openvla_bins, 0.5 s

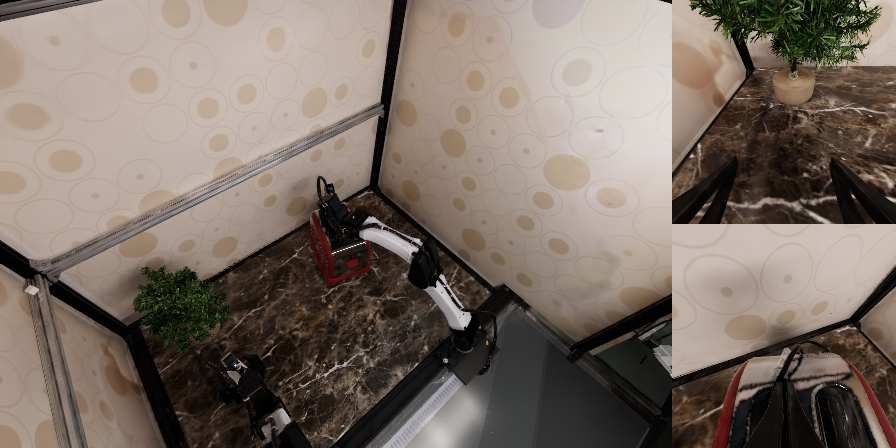R -27 -53 1201, -24 -30 92, 96 -22 18, 5. L -317 448 977, -71 -18 68, 65 -53 55, 95. Camera 1133, 1 -61 -80

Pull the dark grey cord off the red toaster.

137 100 93 137 122 129 0 128 128 128 128 128 128 255
